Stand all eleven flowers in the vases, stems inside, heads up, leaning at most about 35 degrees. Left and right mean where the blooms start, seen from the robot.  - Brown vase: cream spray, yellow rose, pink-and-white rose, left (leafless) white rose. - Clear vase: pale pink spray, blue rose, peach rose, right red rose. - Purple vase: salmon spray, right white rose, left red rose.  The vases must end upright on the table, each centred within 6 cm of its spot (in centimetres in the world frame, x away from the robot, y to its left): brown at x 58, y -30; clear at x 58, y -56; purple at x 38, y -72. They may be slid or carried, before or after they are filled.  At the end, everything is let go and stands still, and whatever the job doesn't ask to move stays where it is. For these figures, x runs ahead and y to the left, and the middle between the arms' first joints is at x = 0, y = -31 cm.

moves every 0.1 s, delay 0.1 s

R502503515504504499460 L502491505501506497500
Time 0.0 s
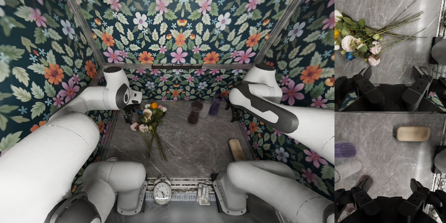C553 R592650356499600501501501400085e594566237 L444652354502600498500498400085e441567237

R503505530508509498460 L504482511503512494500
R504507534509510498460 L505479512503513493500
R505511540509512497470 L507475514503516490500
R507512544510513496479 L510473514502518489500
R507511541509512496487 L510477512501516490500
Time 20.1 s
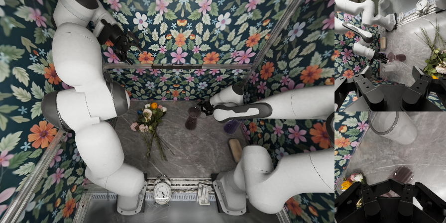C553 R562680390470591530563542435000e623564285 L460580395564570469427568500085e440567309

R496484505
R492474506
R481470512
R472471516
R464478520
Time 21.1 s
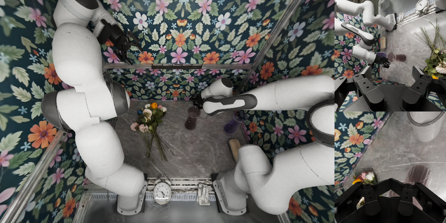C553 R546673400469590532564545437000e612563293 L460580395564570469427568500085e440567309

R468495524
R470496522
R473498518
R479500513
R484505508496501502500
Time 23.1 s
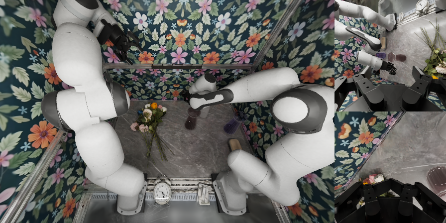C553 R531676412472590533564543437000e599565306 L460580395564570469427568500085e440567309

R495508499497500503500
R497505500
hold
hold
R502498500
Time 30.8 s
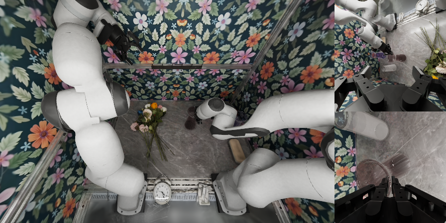C553 R549679375494590542511543410006e607559274 L460580395564570469427568500085e440567309

R500500500500500500494
R500500500500500500494
hold
R499490502
R497480504
R489476516
R481474528
R475476538
R472483544
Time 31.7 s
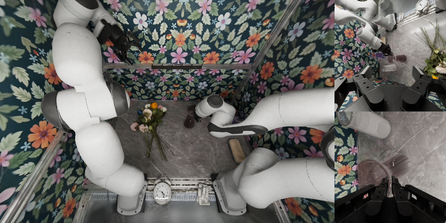C553 R545676378493591542511542410006e606559276 L460580395564570469427568500085e440567309

R473489543
R472493544
R471494546
R472493544
R471493545
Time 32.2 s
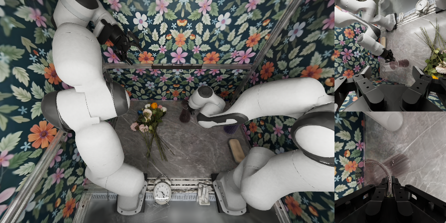C553 R536675391494591541510542410006e595559285 L460580395564570469427568500085e440567309

R472493543
R474493539
R479492532
R483494527
R485495523
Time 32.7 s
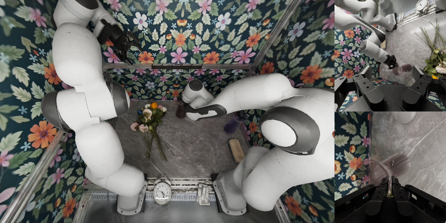C553 R529676403495591541511541410006e582561293 L460580395564570469427568500085e440567309

R487496520
R488495516
R490496511
R491497508
R492498506502498502494
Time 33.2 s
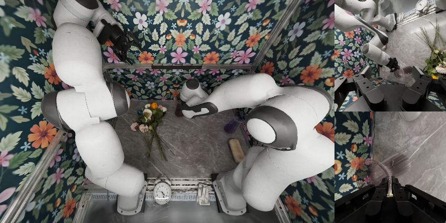C553 R527678408496591541511541410006e576563296 L460580395564570469427568500085e440567309

R492498505502498502494
R493498504
R494498503
R495497502
R496497502
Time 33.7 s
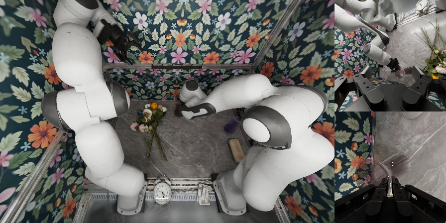C553 R526679409495590543512543410006e574564297 L460580395564570469427568500085e440567309

R496497501
R496497501
R497497501
R497497501
R497497501
R497497501
R498497501
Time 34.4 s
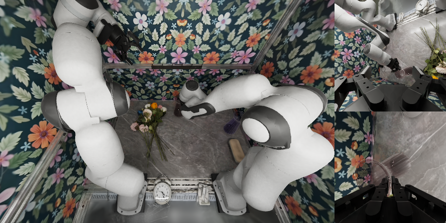C553 R525679409494590543512543411006e574564297 L460580395564570469427568500085e440567309

R499497501
R500497502
R501497502
R501497502
R501498501
R502499500
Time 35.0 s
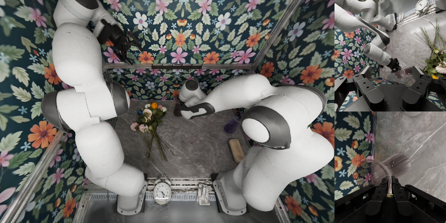C553 R524679409494590543512543411006e574564297 L460580395564570469427568500085e440567309

R502499500
hold
hold
hold
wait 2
R500500499499500500530
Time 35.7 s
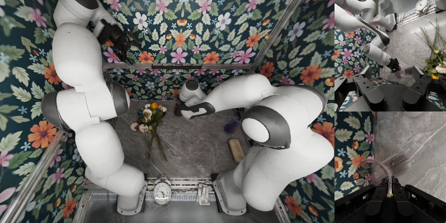C553 R525679409494590543512543411006e574564297 L460580395564570469427568500085e440567309

R500500499499500500530
R500500499499500500527
R501502497499500500519
R502490486498500499511
R503476478498499499500
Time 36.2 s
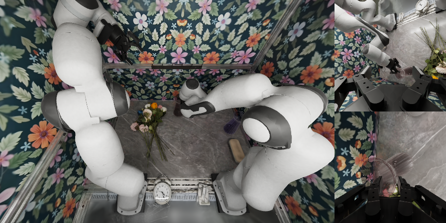C553 R524677411493590544512544411035e575564296 L460580395564570469427568500085e440567309

R497474473497494497500
R492476469497490496500
R486490470496483494500
R481503473496478492500
R477512476495476491500
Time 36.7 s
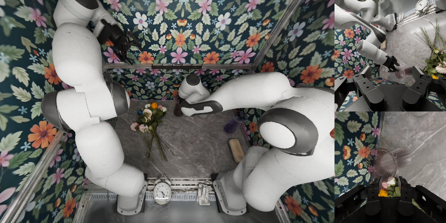C553 R519667405490590543524544413036e581561292 L460580395564570469427568500085e440567309

R474517478494475491500
R473518481495475490500
R472519485495475490500
R470518489496475489500
R469518490496474489500
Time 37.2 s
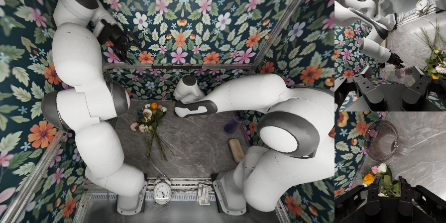C553 R509670398484592535554537425036e579562292 L460580395564570469427568500085e440567309

R468518491496474489510
R468518492495474490510
R469518492495475490507
R470518493496475490500
R471518494496475490500
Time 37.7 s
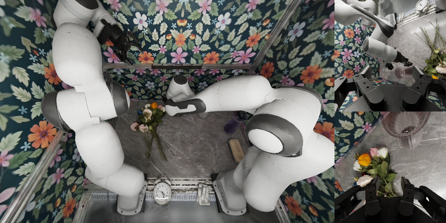C553 R497673393482595526580529447046e572564293 L460580395564570469427568500085e440567309

R470519494496475490500
R470519494495475490500
R470519494495475490500
R470519494495474490500
R469519494496474490500
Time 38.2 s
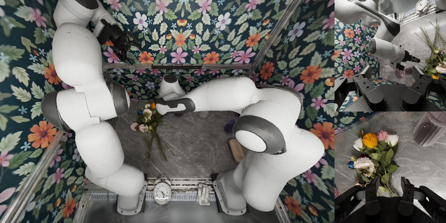C553 R486676389484597517595520476046e565567296 L460580395564570469427568500085e440567309

R469519493496474490500
R469519493496475490500e475521520
R469519493495475490500e475522521
R470519495496475489500
R481517501497482491500
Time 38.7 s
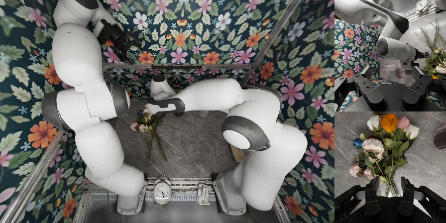C553 R473679384487599509599512509046e558572300 L460580395564570469427568500085e440567309

R483517501498483491500
R486517501498484491500
R486516500498484491500
R490514501499489492500
R492514502499491492500
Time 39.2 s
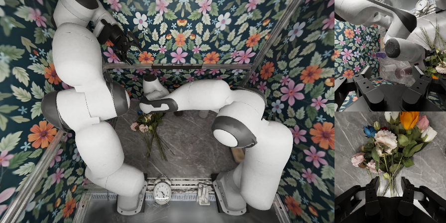C553 R466681382491600504595507530046e553576304 L460580395564570469427568500085e440567309

R494514502500492493500
R495514502500492493500
R495514501499492493500
R495513501499492493500
R495513501499492493500
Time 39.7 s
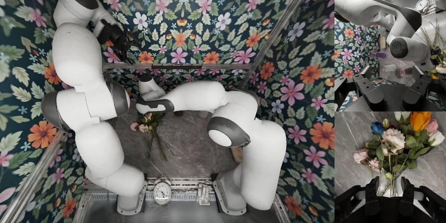C553 R462682381493600502591505540046e551579305 L460580395564570469427568500085e440567309

R497513502500493493500
R500513503500496493500
R502512504500498494500
R504511504500499494500
R504511504500499495500
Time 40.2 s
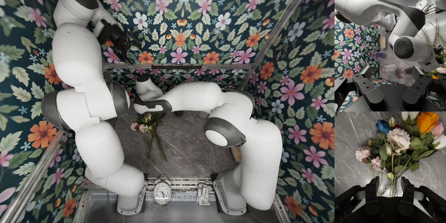C553 R459682381495600501589504546046e549581306 L460580395564570469427568500085e440567309

R505511503500500495500
R503510503500500496500
R502507502500501497500
R500503501
hold
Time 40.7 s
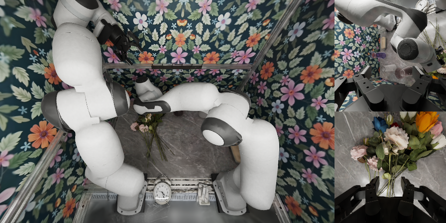C553 R461685382499600501588500547046e547582308 L460580395564570469427568500085e440567309

R499498499
R500498499
R501499498
R501499498
R501499498
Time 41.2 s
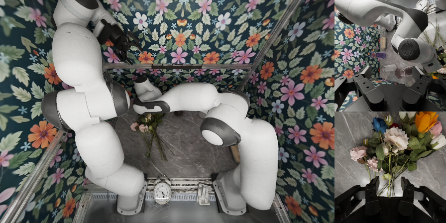C553 R460685382500600501589500546046e547583308 L460580395564570469427568500085e440567309

R501499498
R502499499
R502499499
R502499499
R502499499
R502499499
R502499499
R502499499
R502499499
R502499499
R502500499
R500515500497499498480
R499530501493499496480
R497535503492499496483
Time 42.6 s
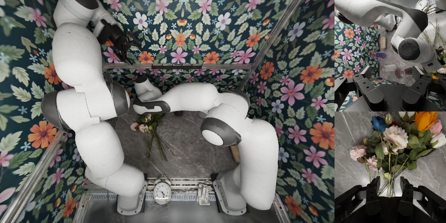C553 R461686381501600500589499546038e547584308 L460580395564570469427568500085e440567309

R491545507490499496492
R486550510489499496500
R483545510489499497500
R481543509490499498500
R481538508491499500500
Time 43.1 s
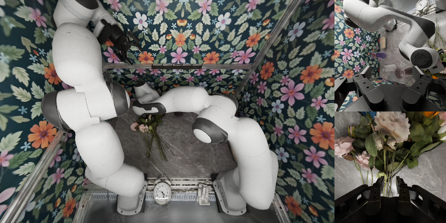C553 R464699381510599490589495546026e542592313 L460580395564570469427568500085e440567309

R482533506492499501500
R483524505494498502500
R485521504495498503500
R486518502496499503500
R488518501496499503500
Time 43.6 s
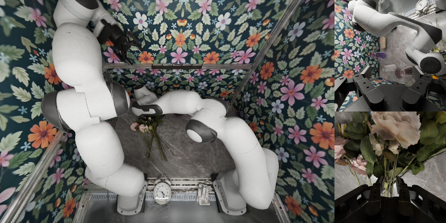C553 R462708382513598485589495546026e538601318 L460580395564570469427568500085e440567309

R489517501496499503500
R489517501497499503500
R489517501497499504500
R489517501497499504500
R488516501497499504500
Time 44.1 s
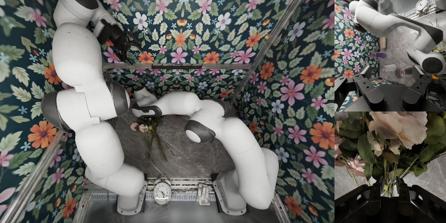C553 R463712381514598484589495546026e537603318 L460580395564570469427568500085e440567309

R488514502498499504500
R488512503498499505500
R487510504498499505500
R487510504498499505500
R487510504498499505500
R487510504498499505500
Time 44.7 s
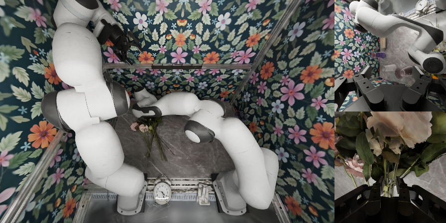C553 R463713380514597483589495546026e537604319 L460580395564570469427568500085e440567309

R488509505499499504500
R491507505
R494504503
R497501501
hold
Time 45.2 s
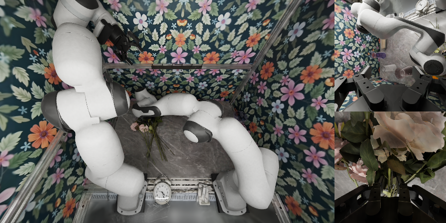C553 R460716382511598482588499547026e536607320 L460580395564570469427568500085e440567309

R500498499
R501498499
R502499499
R502499499
R502499499
R502499499
R502499499
R502499499
R502499499
R502499499
R502499499
R502499499
R502499499
R502499499
R502499499500501500474
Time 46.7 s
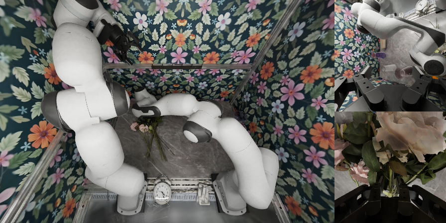C553 R459716382510598482588499547026e536607320 L460580395564570469427568500085e440567309

R502500499500501500474
R502500499500501500477
R501500499500500500487
R500499500500500500494
hold
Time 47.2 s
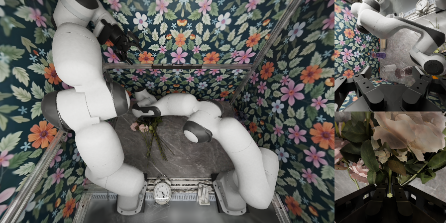C553 R460716381511598482588499547004e536606320 L460580395564570469427568500085e440567309

hold
R500498501
R500487500504501501496
R501476499507501502496
R503465498510501503496
R506457496511501503496
R514449498514501502496
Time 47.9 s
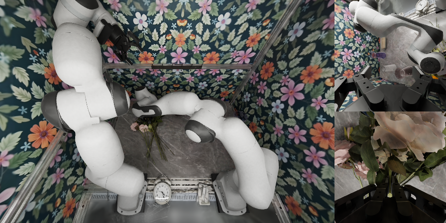C553 R459710382507599486588500547004e538601317 L460580395564570469427568500085e440567309

R522444500515502502496
R530438503517502502496
R535434504518503502496
R538432504518503502496
R538431503518503503496
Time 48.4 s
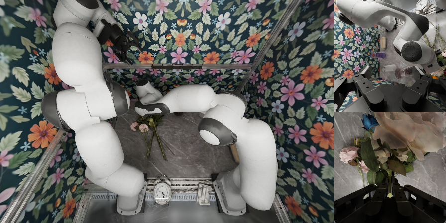C553 R465688385503600505589496545004e547583307 L460580395564570469427568500085e440567309

R537431503518503503496
R535431503518503504496
R534432504518503504496
R533432504518503504496
R532432505518503504496
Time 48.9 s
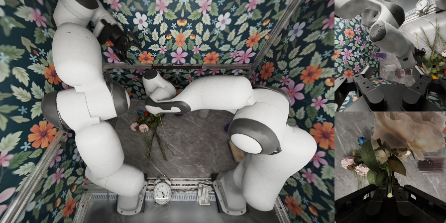C553 R477662388499597526591490540004e563568296 L460580395564570469427568500085e440567309

R531431506518503504496
R531431508519503505496
R532431510520503505496
R533434514521503505496
R535436517522504506496
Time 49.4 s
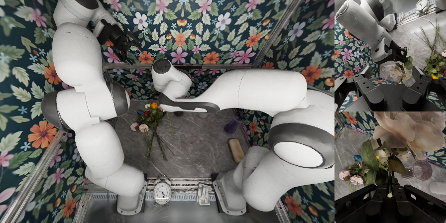C553 R489636391496588547593486534004e581560286 L460580395564570469427568500085e440567309

R536437521524504506496
R538438525525504507496
R527456518518503505496
R516475511510502504496e511499488
R505489505505501502496
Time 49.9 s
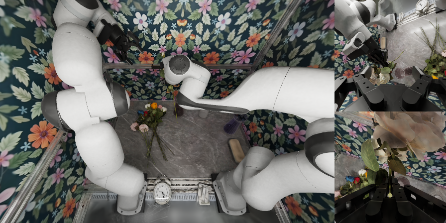C553 R502616398494573568595483526004e594558279 L460580395564570469427568500085e440567309

R499495505504501501496
R496496505503501500496
R496495506
R497494507
R498495507
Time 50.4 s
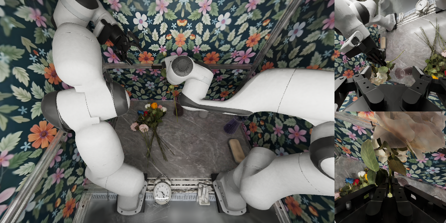C553 R503615397493571570595484526004e595558277 L460580395564570469427568500085e440567309

R498496506
R497497505
R497498504
R497500503
R498501502
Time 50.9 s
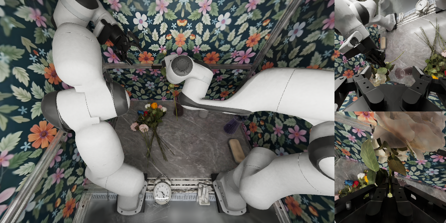C553 R503613399494570571595484525004e595558277 L460580395564570469427568500085e440567309

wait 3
R501499499
R501499499
R501499499
R502500499
R502500498
R502500498
R502500498
R502500498
R502500498
R512482506507501502496
R523463513514502504496
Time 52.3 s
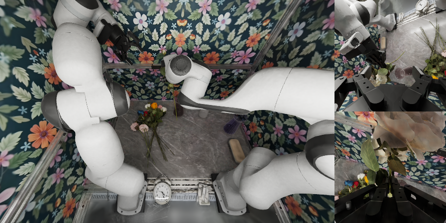C553 R502613400494570571595483525004e594558277 L460580395564570469427568500085e440567309

R533448519519503506496
R538441519522503508496
R537444518521502508496
R535450516520502507496
R525469517515501506496
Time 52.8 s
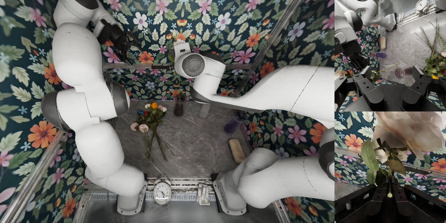C553 R514593409495549587597483515004e599558273 L460580395564570469427568500085e440567309

R516486519511500505496
R506509520506499503496
R499524521502499502496
R496539518
R494548514
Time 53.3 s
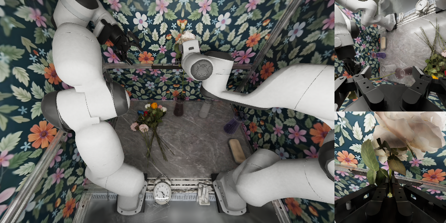C553 R521589415495536593598485511004e600558272 L460580395564570469427568500085e440567309

R495552509
R496554504
R497540502
R498539500
R498541499
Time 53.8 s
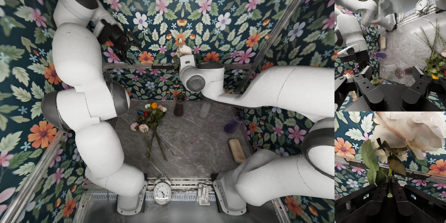C553 R520605418495536593598485511004e595558277 L460580395564570469427568500085e440567309

R498536499
R498542499
R497546500497499500496
R497543500497499500496
R496547504495499499496
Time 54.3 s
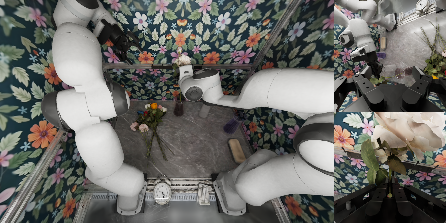C553 R520619418495537593598485511004e593558280 L460580395564570469427568500085e440567309

R496548507494499499496
R496542508494499499496
R495544511493499499496
R493545514492499498496
R493534514493498499496
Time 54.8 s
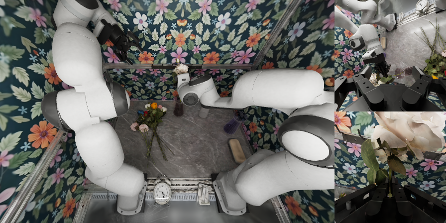C553 R520634419496542591598483512004e588559286 L460580395564570469427568500085e440567309

R492531515493499499496
R492529516493499499496
R493522514494499500518
R494515511495499500518
R496509509497499500516
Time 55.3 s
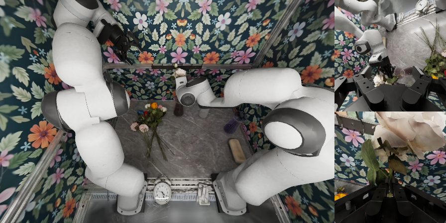C553 R518644422497548588597482513010e583561292 L460580395564570469427568500085e440567309

R496505507497499500508
R497504505
R497504504
R499497491
R500489477
